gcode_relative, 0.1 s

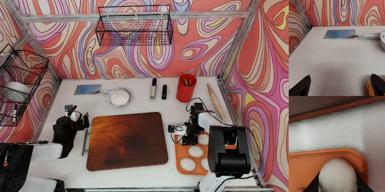R 289 -262 17, 3 26 -97, 100 -10 0, 53. L 374 312 94, 91 17 -37, 16 -99 -7, 99. Camera -100 -99 854, 63 5 -78, 4 -100 -4

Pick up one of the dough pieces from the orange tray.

T1 G91 G1 X0.6 Y1.3 Z8.3 A0.8 B0.4 C-0.7 S11.9
T2 G91 G1 X-2.6 Y-7.2 Z2.5 A-0.9 B-0.4 C-2.3 S98.6
